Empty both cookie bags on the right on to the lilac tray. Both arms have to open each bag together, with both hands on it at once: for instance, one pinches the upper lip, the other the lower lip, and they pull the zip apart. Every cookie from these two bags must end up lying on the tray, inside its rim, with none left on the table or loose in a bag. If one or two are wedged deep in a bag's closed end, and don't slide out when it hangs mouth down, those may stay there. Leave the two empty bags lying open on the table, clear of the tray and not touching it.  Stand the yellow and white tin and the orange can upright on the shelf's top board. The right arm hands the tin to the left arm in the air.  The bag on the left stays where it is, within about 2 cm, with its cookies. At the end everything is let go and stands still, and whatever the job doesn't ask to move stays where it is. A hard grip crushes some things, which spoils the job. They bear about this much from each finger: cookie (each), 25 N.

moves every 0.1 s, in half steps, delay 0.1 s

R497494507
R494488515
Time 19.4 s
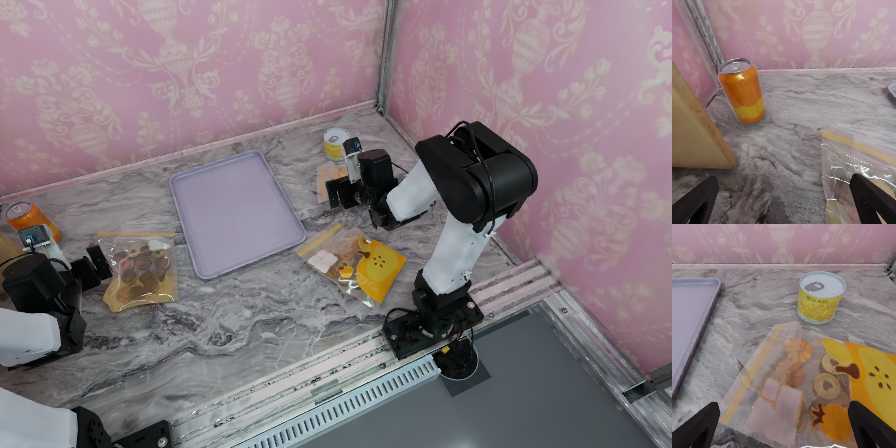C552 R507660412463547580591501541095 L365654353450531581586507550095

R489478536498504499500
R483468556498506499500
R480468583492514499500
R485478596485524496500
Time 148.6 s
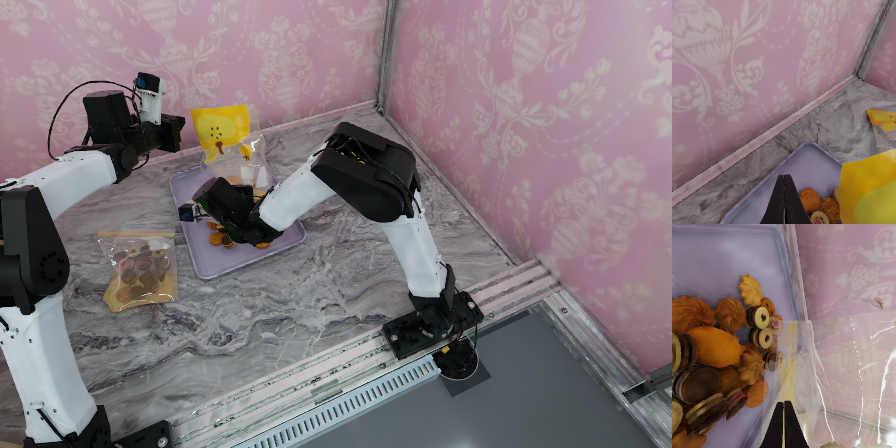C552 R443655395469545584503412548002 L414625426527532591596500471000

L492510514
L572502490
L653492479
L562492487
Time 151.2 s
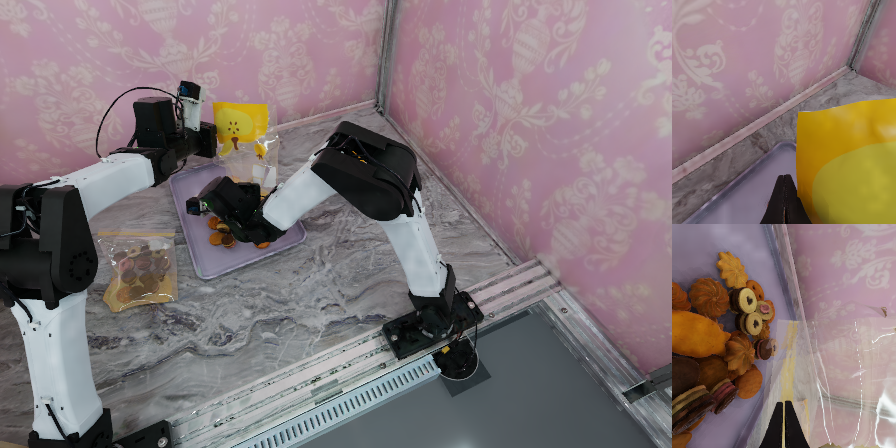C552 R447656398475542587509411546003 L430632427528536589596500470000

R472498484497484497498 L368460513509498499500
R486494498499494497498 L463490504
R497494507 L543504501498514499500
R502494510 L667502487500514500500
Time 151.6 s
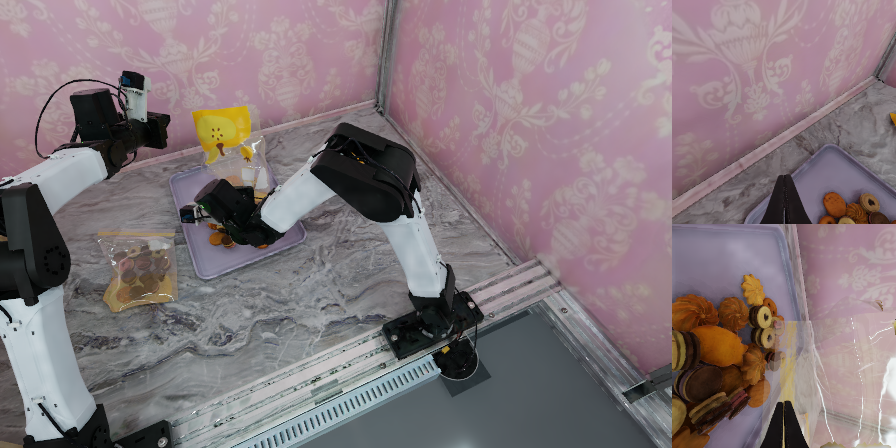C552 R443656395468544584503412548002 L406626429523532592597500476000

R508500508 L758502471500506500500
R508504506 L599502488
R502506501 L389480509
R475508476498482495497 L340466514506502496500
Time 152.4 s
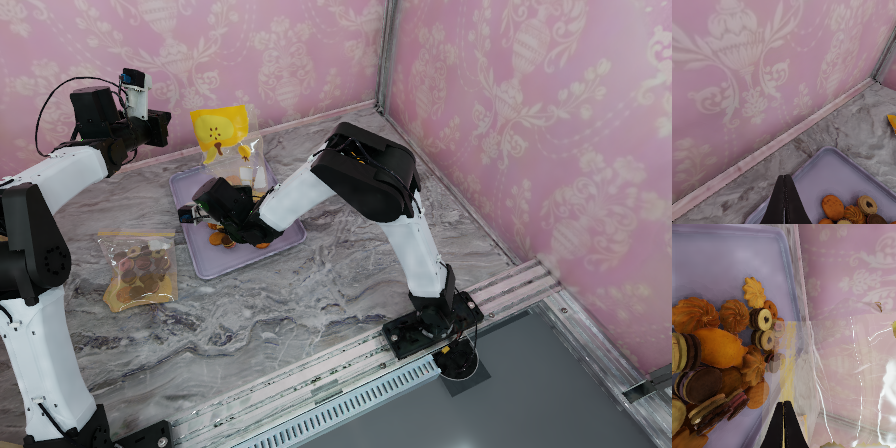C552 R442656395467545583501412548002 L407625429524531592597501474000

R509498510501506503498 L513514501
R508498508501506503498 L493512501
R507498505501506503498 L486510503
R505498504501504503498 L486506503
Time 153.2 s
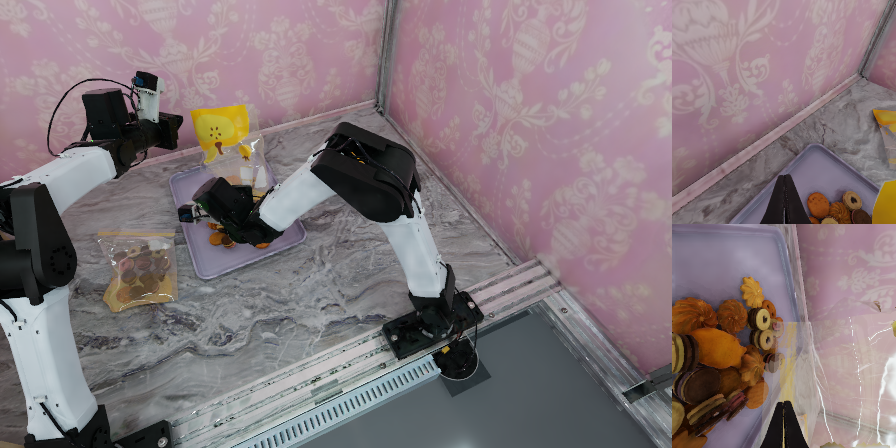C552 R442655395468545583502412548002 L411627429528533590596499470000

L499496502
hold
hold
hold
hold
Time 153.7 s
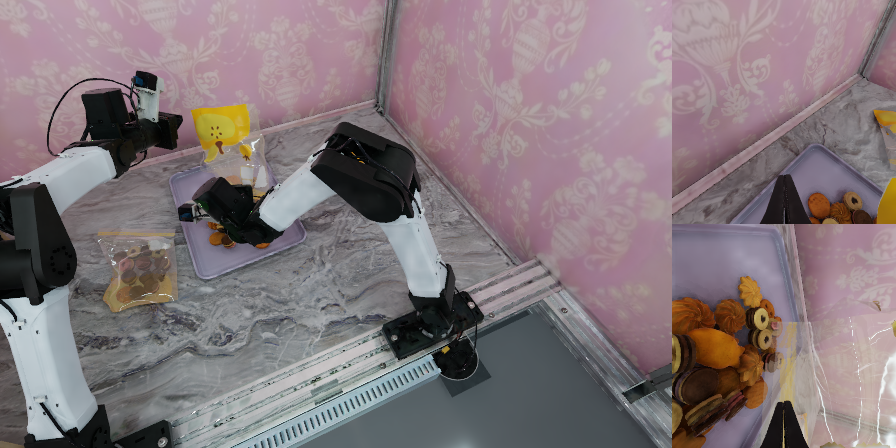C552 R443655395468544584503412548002 L411626429528533590596500471000

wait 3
L500496489
L496490479
L494480454
L492466431
L512434427506502501500
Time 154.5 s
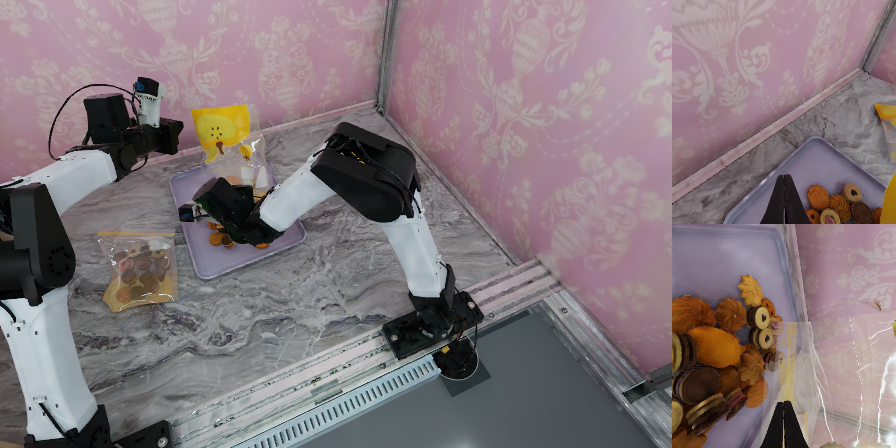C552 R443656395468544584503412548002 L411631426527537589596498472000

L534406436514502502500
L561410454514504502500
L573436466511502500500
L569460477506502501500
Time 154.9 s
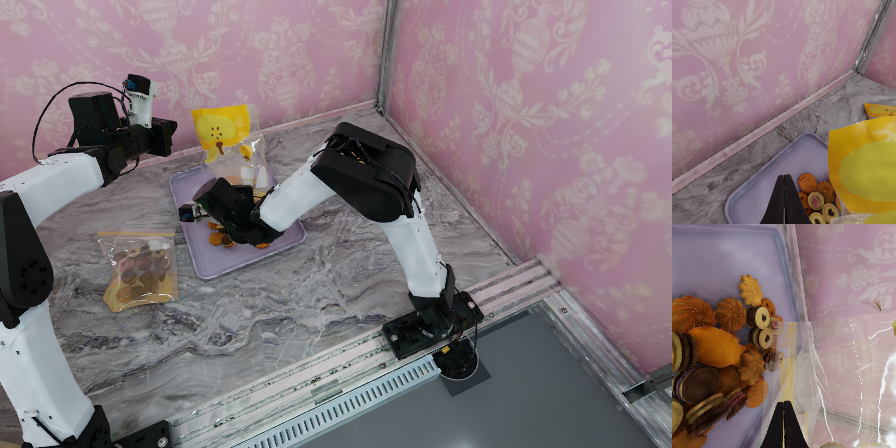C552 R443656395468544584503412548002 L414622418527534590596500472000

L553478488
L535478495
L524476499503496497500
L519476506503498497500
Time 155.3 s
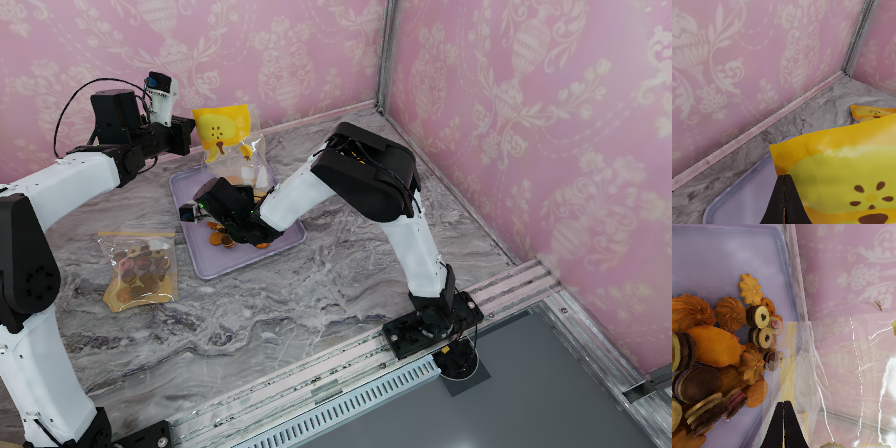C552 R443656395469544584503412548002 L423621418528534590595501470000

L521478511
L520486515
L515504511
L513514510
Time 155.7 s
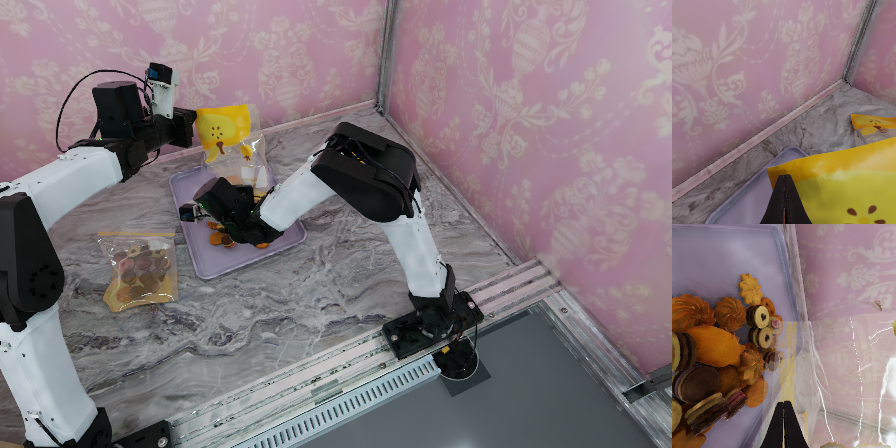C552 R443656395469544584503412548002 L425617420528531591596502471000

L513512510
L511508509
L510508507
L509508504
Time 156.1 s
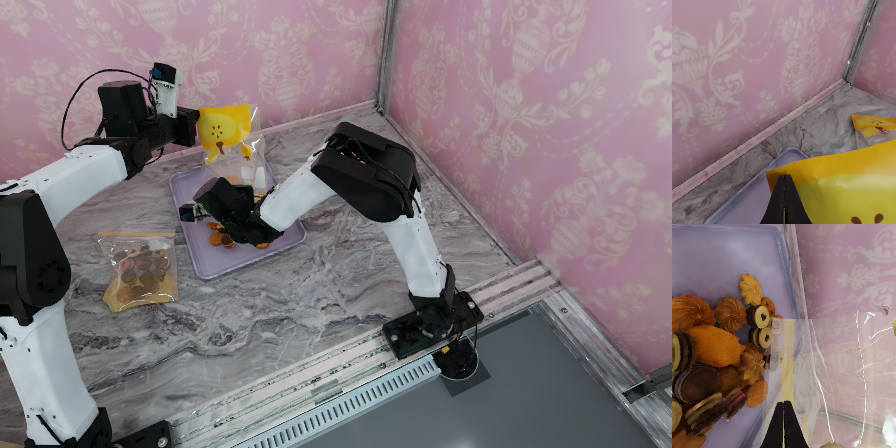C552 R443656395469545584503412548002 L425619422528532591595501470000

L508506501
L509506499
L509506499
L509506499
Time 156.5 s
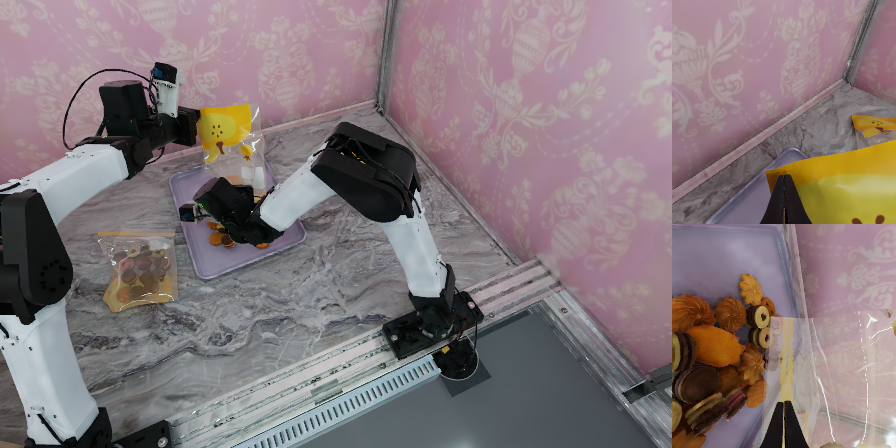C552 R443656395469545584503412548002 L425619422528532591595501470000

L509506499
L507506499
L507504499
L505504498
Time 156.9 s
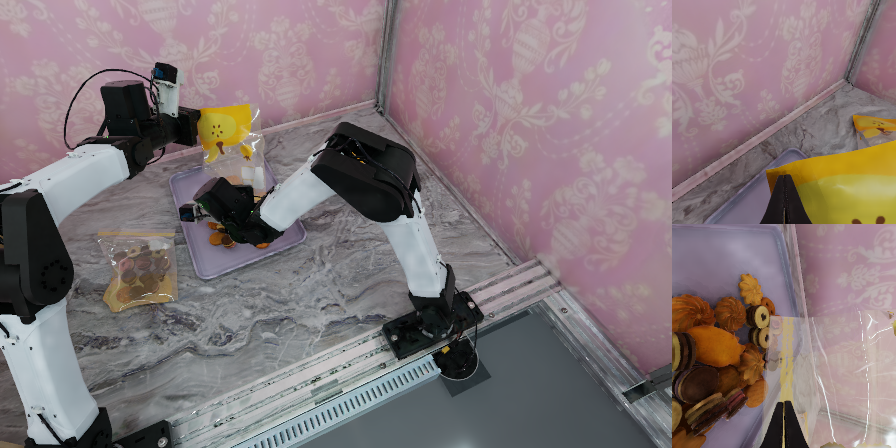C552 R443656395469545584503412548002 L425619423527532591596501471000

L505502498
L505502498
L505502498
hold
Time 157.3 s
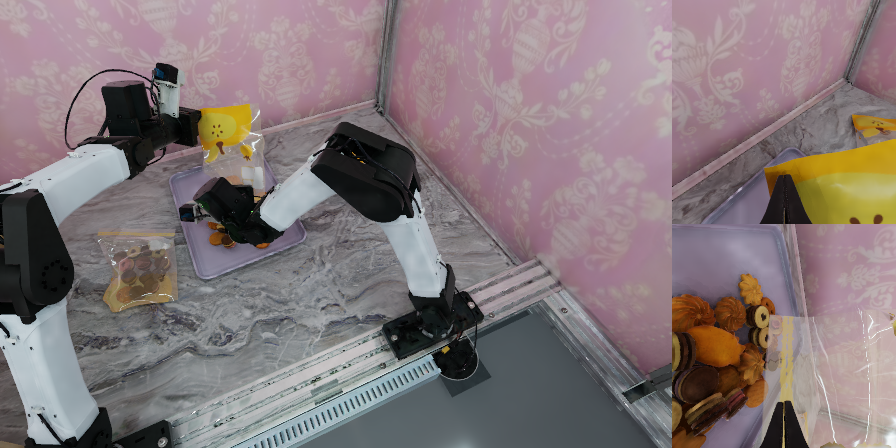C552 R443656395469545584503412548002 L426619422527533591596500471000

hold
hold
hold
hold
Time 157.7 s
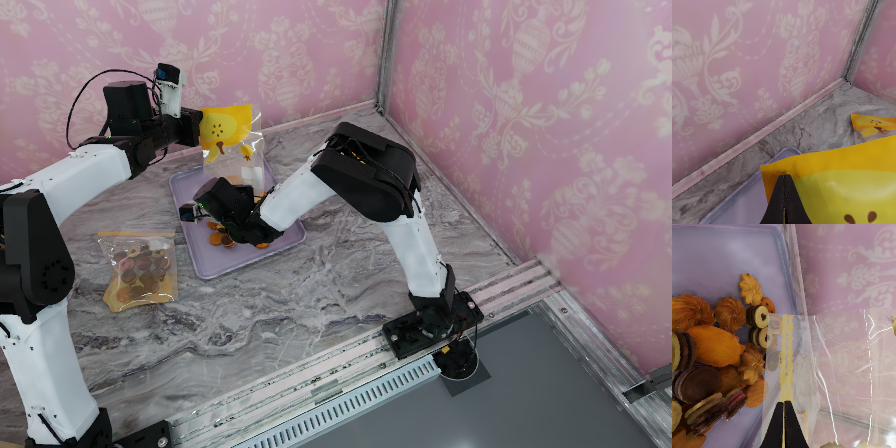C552 R443656395469545584503412548002 L427619422527533590596500471000

hold
L494496493
L493490486
L496480468500498500500
L503472451497496501500
L532460440490486502500
L560444441487478505500
L598444444484472506500
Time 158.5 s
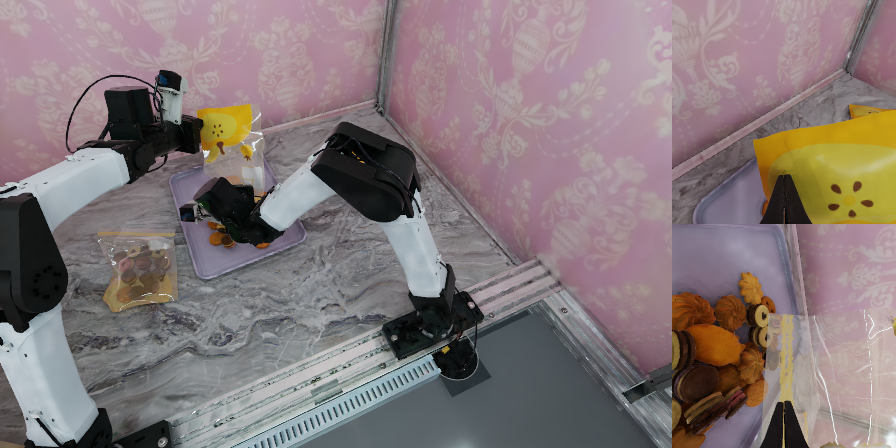C552 R443656395469545584502412548002 L429621417525539589596499473000

L611456450480470507500
L605468458487470505500
L591482465491472505500
L582512476491476505500
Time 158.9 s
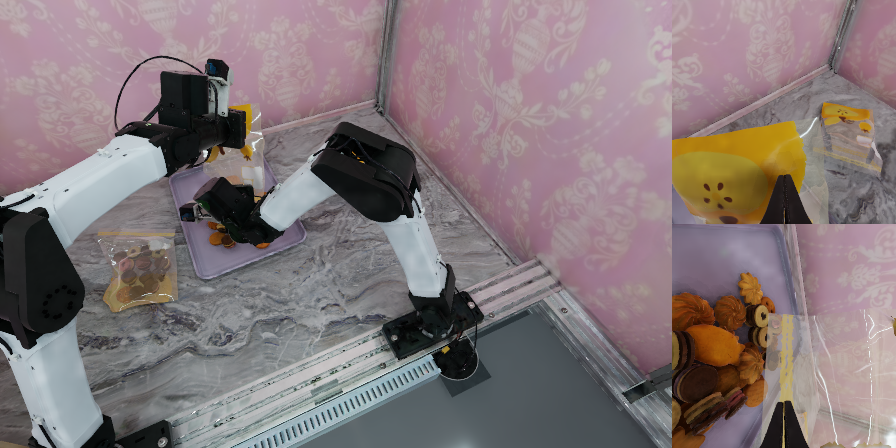C552 R443656395469545584502412548002 L454614409520545587598499478000

L582526487493480506500
L561534511496482505500
L544532530498486504500
L518528549499486502500
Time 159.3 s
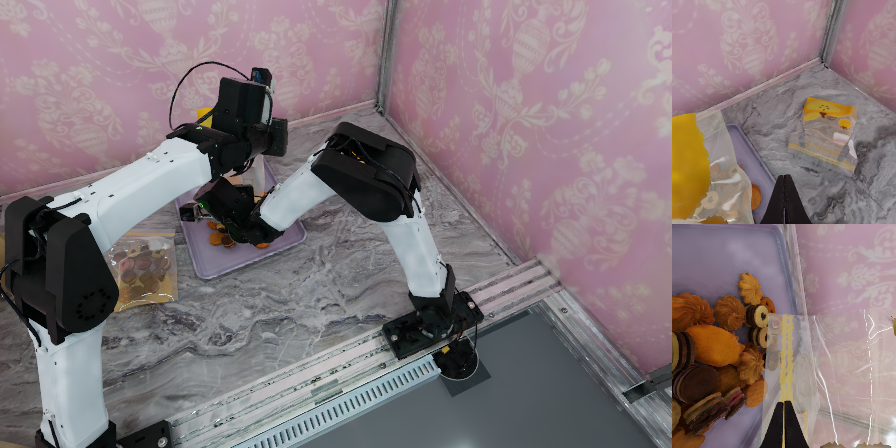C552 R443656395469545584502412548002 L471619407516548586598500481000

L502528562502488501500
L494520550502490501500
L488514538501492503500
L482502523501492503500
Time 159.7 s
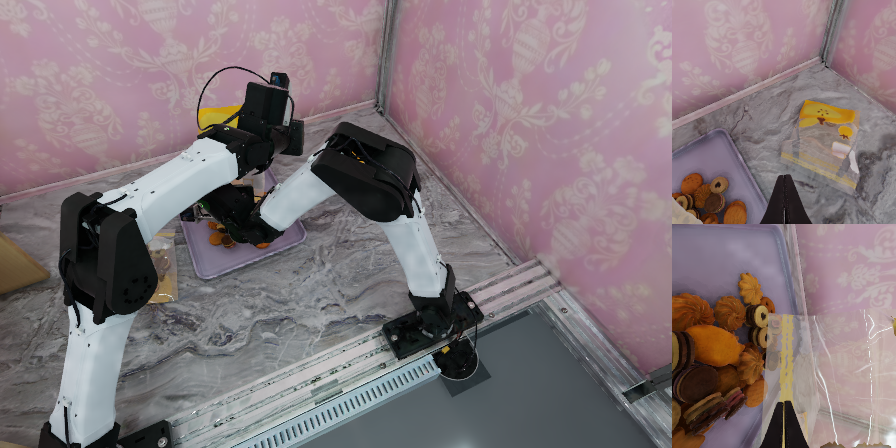C552 R443656395469545584502412548002 L476625415514549586599500483000

L480490515504492502500
L479488508504492502500
L479488508504492502500
L479490508502492501500
L480490507502492501500
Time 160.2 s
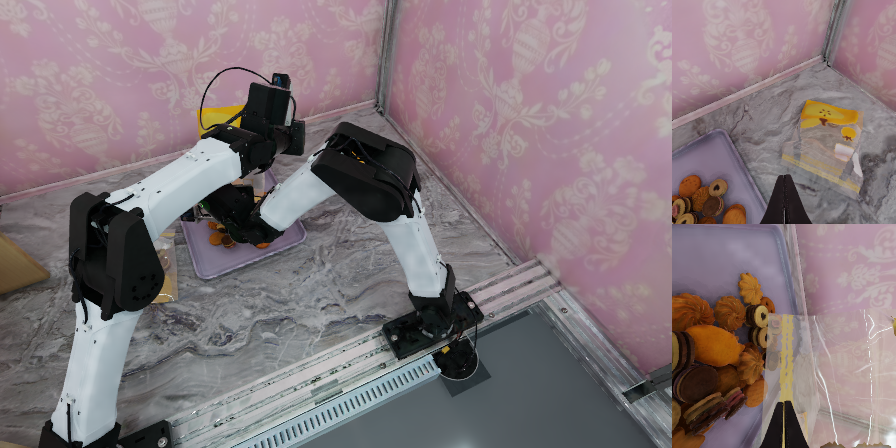C552 R443656395469545584502412548003 L476626416514549586599501484000

L482490507502494501500
L487496505
L495496502
hold
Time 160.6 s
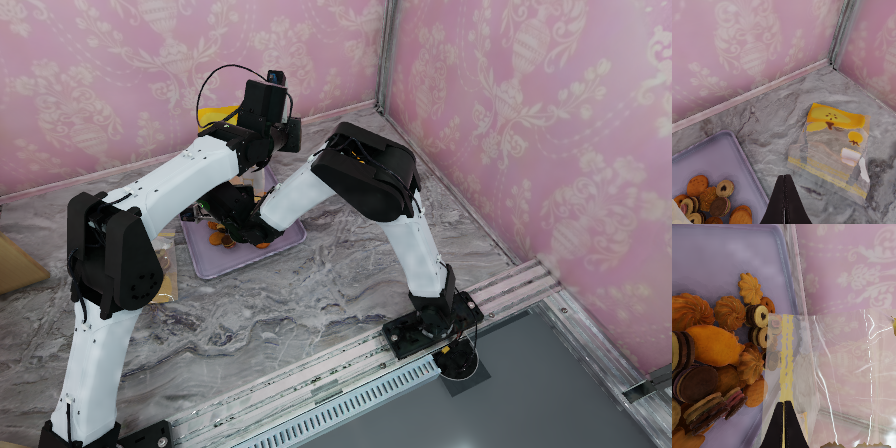C552 R443656395469545584502412548002 L474625418511548587599501487000

hold
L503504499
L503506499
L503504499
L503504499
L503504499
L503504499
L503504499
L503504499
L503504499
L503504499
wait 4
L509506504
L518510510
